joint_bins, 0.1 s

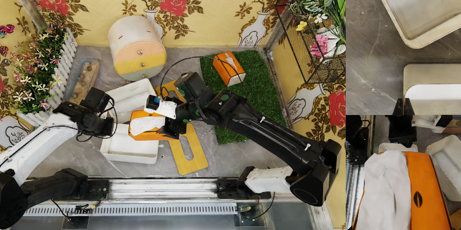R joints 48 77 69 -42 -27 -27, 181 9 243, 5 72 -69, 100 -7 -1, 78. L joints -24 69 46 -55 -4 -18, 213 225 105, 23 -2 -97, -8 -100 0, 2. Camera -103 -20 846, 46 -2 -89, -1 -100 2

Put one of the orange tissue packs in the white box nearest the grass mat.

128 129 128 128 128 128 157 128 128 126 130 129 129 0
